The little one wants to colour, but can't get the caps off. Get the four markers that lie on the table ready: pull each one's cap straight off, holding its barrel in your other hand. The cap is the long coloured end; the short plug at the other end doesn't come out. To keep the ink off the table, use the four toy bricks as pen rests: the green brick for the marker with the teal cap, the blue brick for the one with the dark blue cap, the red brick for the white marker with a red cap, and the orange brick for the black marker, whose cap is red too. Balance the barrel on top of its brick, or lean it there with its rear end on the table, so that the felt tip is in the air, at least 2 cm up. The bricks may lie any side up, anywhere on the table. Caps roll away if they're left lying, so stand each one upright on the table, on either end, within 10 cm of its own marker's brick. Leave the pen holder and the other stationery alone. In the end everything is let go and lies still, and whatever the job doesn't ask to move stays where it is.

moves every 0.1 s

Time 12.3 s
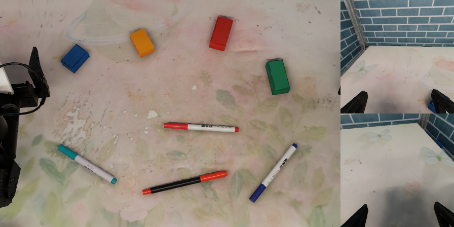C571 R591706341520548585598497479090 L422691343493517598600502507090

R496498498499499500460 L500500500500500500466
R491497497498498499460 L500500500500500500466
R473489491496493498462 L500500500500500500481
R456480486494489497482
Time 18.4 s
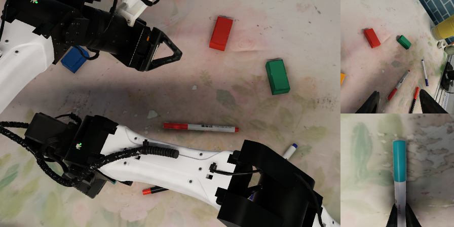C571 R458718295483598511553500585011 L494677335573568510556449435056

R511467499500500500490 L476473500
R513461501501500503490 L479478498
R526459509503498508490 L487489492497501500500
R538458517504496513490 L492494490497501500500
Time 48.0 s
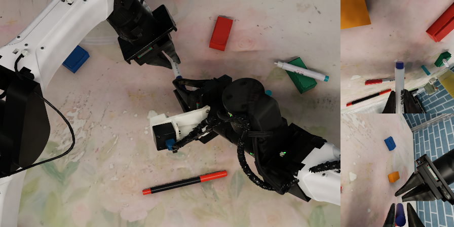C571 R497688324435543563495415553014 L496699339550585481582461542010

R503503499500501500483
R504502499500501500489
R504502500500501500489
R503502499500501500489
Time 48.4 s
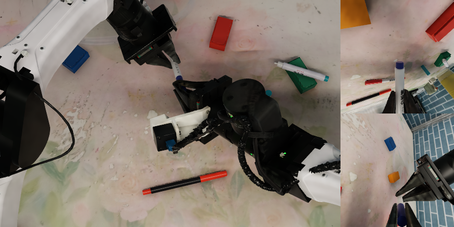C571 R497688324435542563495415553012 L496698339550585481582461542010

R499499497500499501490 L497504507503499502490
R495495494501497503490 L494508515506499503490
R491490492501495504490 L490512524509498505490
R488486490502493506490 L488515533513497506490
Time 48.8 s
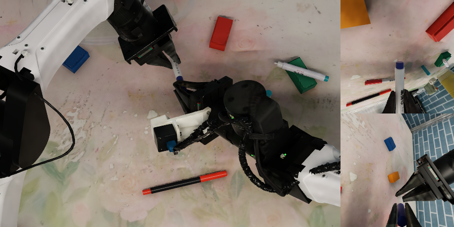C571 R497688323434542563496415552012 L497699339549585481582461542010

R490483487501494505490 L487515532512497506490
R491480482501494505490 L487515531512497506490
R493475475501494505490 L487514531512497506490
R494470467501494505490 L487515531512497506490
R489473469498495505490 L481514535515497507490
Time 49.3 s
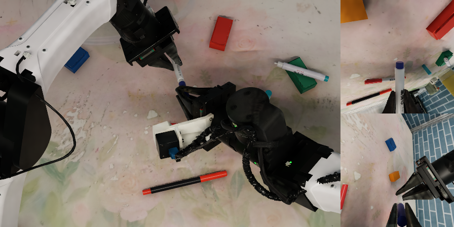C571 R498687320435542563496415552012 L497698338548585481583462541010

R483478475495496505490 L475513536516498507490
R472499490484503503490 L469501521517508509490
R465517497473508499490 L460489510520517511490
R455529499464513497490 L444476508524526515490
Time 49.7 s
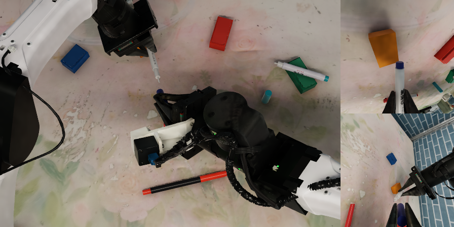C571 R486682315431545557500421562012 L483702348537593496589466531010

R453537498458516496490 L429468512528530519490
R454541496455518495490 L422476514526533523490
R456544495452519494490 L421491510522535527490
R458545492451519493490 L435512508516533526490
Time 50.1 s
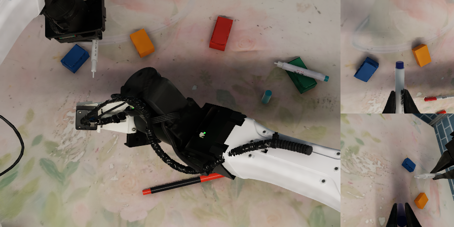C571 R470690318439563547509446584012 L461695351521597512598479503010

R459546488450519493490 L448525507512529523490
R466542483454516493490 L471531509509522515490
R472539479458513493490 L489531511508515508490
R487530477468509493490 L501522514508510503490
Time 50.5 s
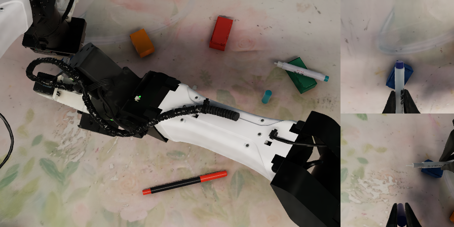C571 R454701321447580528526484595012 L446707350504599514598499480010

R495521478476505494490 L505517514507506500490
R503514479484502495490 L507509512505504499490
R502508483489500496490 L507506509504502499490
R501507486492499497490 L506505507
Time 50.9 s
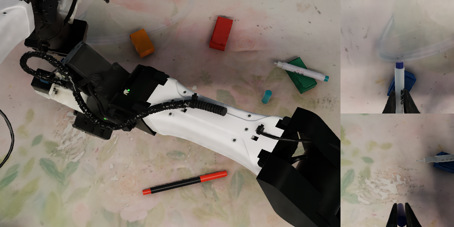C571 R454703319450584520530495595012 L446709352504598519597500477010

R500505487493499497490 L506505504
R499505488494499498490 L506504503
R499505489495499498490 L506504502
R500506490496498498490 L506505502
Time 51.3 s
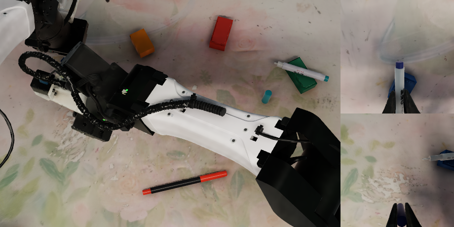C571 R454704317450585517530498595012 L446709353504598520597501477010

R500505493497499498490 L505505501
R500502497 L504505500
L503504499
L503503499
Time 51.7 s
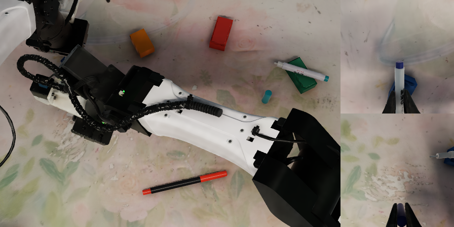C571 R454705315451586515529500596012 L446710354504598520597501477010

L502501499
L502500499
L502500499
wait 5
L501502499501501499490
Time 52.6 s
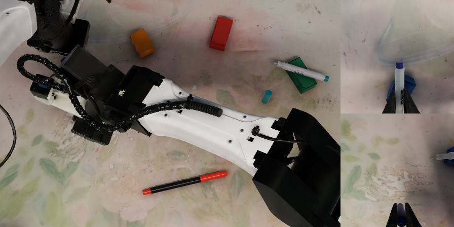C571 R454705315452586515529500596012 L446710353505598520597500477010

L502503499504502498490
L502504499504502498490
L502500502505502499490
L502500503503501499524
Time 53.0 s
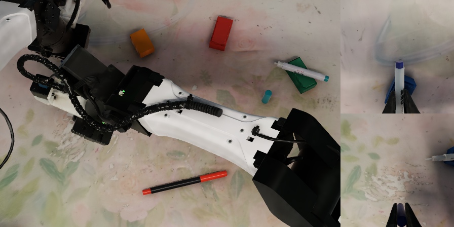C571 R454705315452586515529500596012 L446712353506597521597500475012

L502500502502501499524
L501500502502501499519
L498500502
L498498503
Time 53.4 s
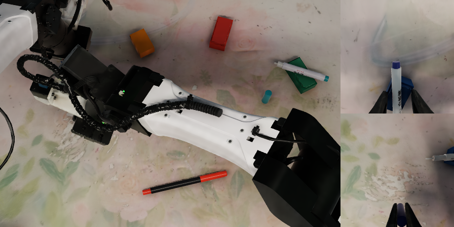C571 R454705315452586515529500596012 L447713352507597522597499474033

L498497503
L498491502
L498486500
L498476499
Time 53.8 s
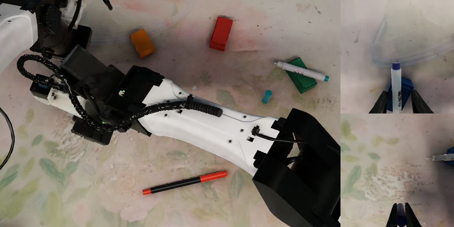C571 R454705315452586515529500596012 L447713352507597522596499474033

L497467498
L490460496
L482458494503499500500
L464455486
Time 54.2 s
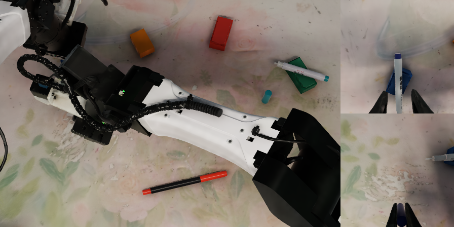C571 R454705315451586515529500596012 L445706351507597522596499473033

L449455481
R500500503 L439453473
R500500506 L437455464
R500501522 L446460452498503500500
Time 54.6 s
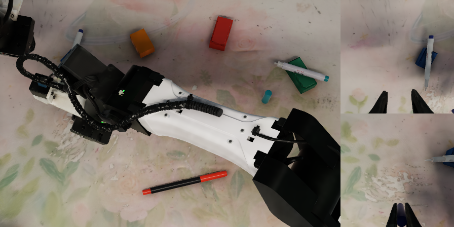C571 R453704316450585515529500596012 L425692346505596526598501478033

R500503537 L454464443497504500500
R502511548 L481476439497505499500
R509521550497499496490 L503487440497505499500
R511531532496497495490 L514495455497504498500
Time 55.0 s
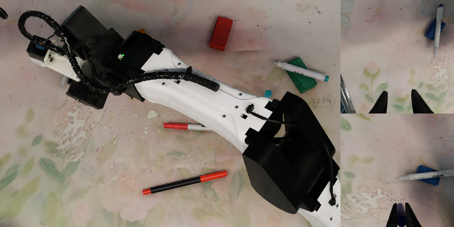C571 R451702334448583521532497595012 L416685329505597524597501476033

R509535513495496495490 L514498472498503498500
R508533498495495495490 L508497488
R502527491495495497490 L505498493
R501519491496496498490 L504496495
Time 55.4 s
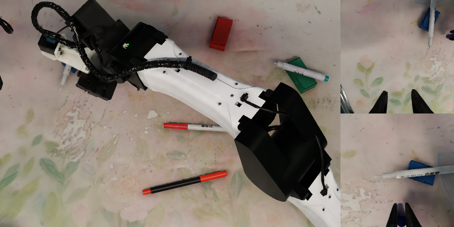C571 R453708337450584519531497595012 L418686325506597523597500475033

R501516492496497498490 L504495496
R501517492496497498490 L504495496
R501516492496497498490 L503496496
R501516493496497498490 L502497497
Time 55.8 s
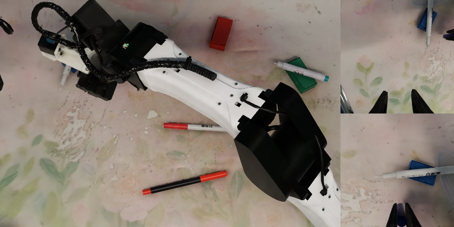C571 R453709337450585519531497595012 L419684324507597523597500474033

R502516493496497498490 L501499498
R502514494497498498490
R502509495
R502504496
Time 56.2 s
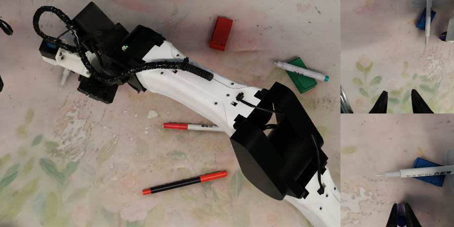C571 R453712336450585516529499596012 L419684324507597523597499474033

R502503497
R502502498
R501501498
hold
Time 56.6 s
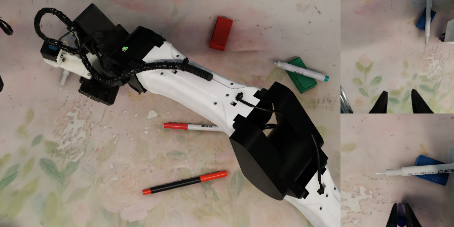C571 R454713336451586515529500596012 L419684324507597523597499474033

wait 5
R500498501
R500498501
R500498501
R500498501
R500498501
R500498501
R500498501
R500500501
R500502501
R500505501
R500507501
R500506501501500501523
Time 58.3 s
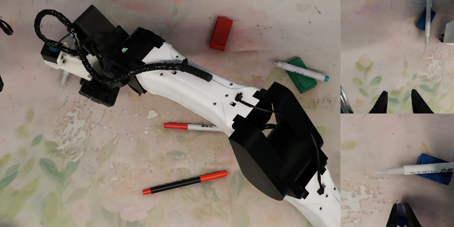C571 R454713335451586515529500596012 L419684324507597523597499474033

R499505502501500501523
R500505501500500501519
R498500503
R498499503
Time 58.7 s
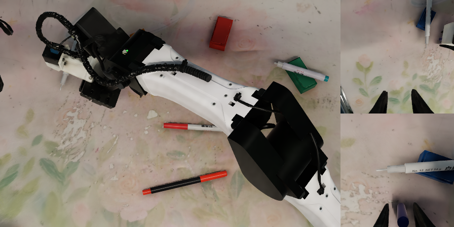C571 R454715335452586514529500596033 L419684324507597523597499474033

R498499503
R500493502 L503500500501498499523
R503487501 L505501500502497498523
R507475499 L517502499507491493512
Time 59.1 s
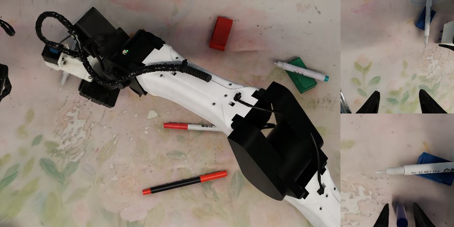C571 R454714335451586515529500596033 L420686323508597523597498476055

R510463498 L528500499512486487500
R518458496500499500500 L541496500518480478500
R524454495501498500500 L549493505521476472500
R543461492500497498500 L553493509520474465500
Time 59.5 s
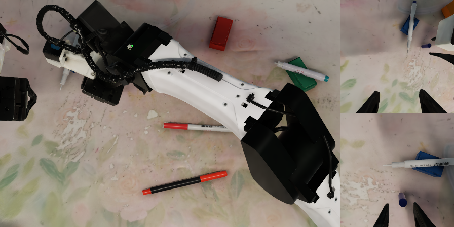C571 R456708334451586514528500596033 L430688319517593534598486488055

R561471489499497495500 L556492512518475461500
R576480486499496492500 L557490514514477457500
R580481485499494492500 L558487514512480454500
R580483483500492492500 L559484514509483452500
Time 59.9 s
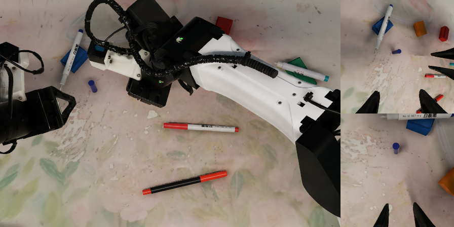C571 R481702329459590511526500597033 L449692317543576549585448507055

R579486480499491491500 L560482514506486451500
R576498473498489488500 L559479514503491451500
R574509468497488486500 L557476513501494452500
R559524464497487484500 L549475513500497457500
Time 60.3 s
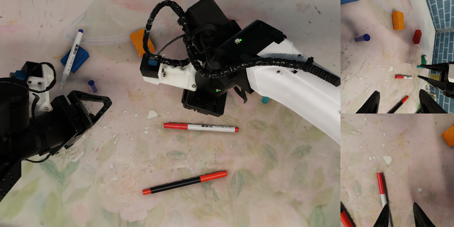C571 R504703322468594506519500598033 L466695316566556551555418519055

R546532465497488483500 L542474511500500463500
R527525476499490486500 L529471512503500473500
R515514486501493490500 L519471511505500481500
R507502496502495495500 L511475508506500488500
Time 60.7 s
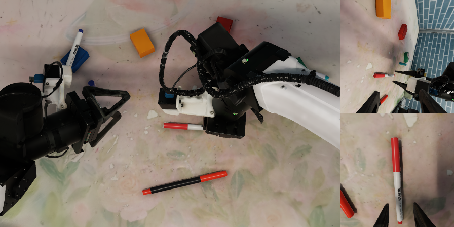C571 R513711314478598501511502599033 L474693317576542549535409523055

R506500498502497497500 L506482506506500492500
R506499498501499497500 L504489504504501495500
R506499498 L503492503504501497500
R505498498 L502492502504501498500
